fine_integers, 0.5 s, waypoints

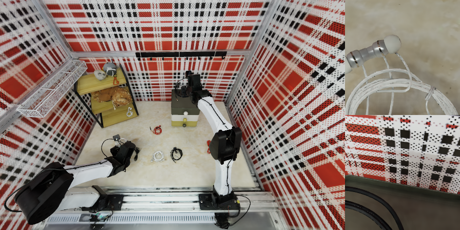R 586 -158 290, 85 16 -50, 18 -98 0, 6. L 301 266 68, 77 42 -47, 46 -89 -5, 68. Camera -51 -69 794, 64 0 -77, -1 -100 -1
58556,-15805,29032,-26353,-2446,-15241,557,30130,26589,6777,-24162,-5472,-14295,6788

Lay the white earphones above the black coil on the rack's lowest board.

60907,-16448,29978,-26181,-1487,-16258,0,35519,29752,7248,-23041,-5736,-15817,2718
